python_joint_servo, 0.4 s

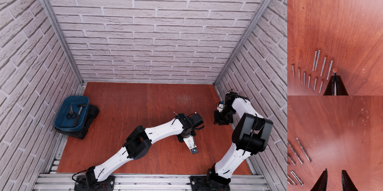R joints -21 108 83 -65 -1 -6, 327 -432 76, -1 1 -100, -27 -96 0, 22. L joints -64 146 136 -61 5 99, 234 -215 50, 5 -32 -95, -28 91 -32, 2. Camera -106 74 887, 63 -2 -78, 0 -100 3
right.servo_j([-0.375, 1.889, 1.445, -1.128, -0.010, -0.103])
right.gripper.move(0.022)
left.servo_j([-1.122, 2.554, 2.374, -1.073, 0.087, 1.723])
left.gripper.move(0.002)

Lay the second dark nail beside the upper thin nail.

left.servo_j([-1.108, 2.614, 2.325, -0.938, 0.120, 1.925])
left.gripper.move(0.000)
